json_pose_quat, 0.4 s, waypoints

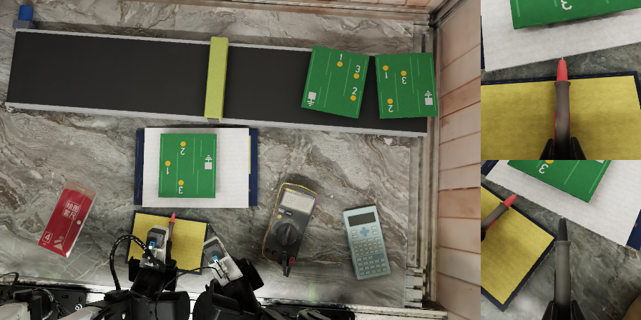R 142 -107 98, 54 32 -77, 52 -85 1, 12. L 150 29 43, 63 -11 -77, -15 -99 3, 12. Camera 252 -144 981, 11 2 -99, 7 -100 -1
{"right": {"position": [0.142, -0.107, 0.098], "rotation": [0.086, -0.906, -0.256, -0.324], "gripper": 0.012}, "left": {"position": [0.150, 0.029, 0.043], "rotation": [0.037, 0.938, -0.067, 0.337], "gripper": 0.012}}

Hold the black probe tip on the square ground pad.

{"right": {"position": [0.142, -0.108, 0.098], "gripper": 0.000}, "left": {"position": [0.148, 0.032, 0.031], "rotation": [0.019, 0.941, -0.073, 0.330], "gripper": 0.000}}
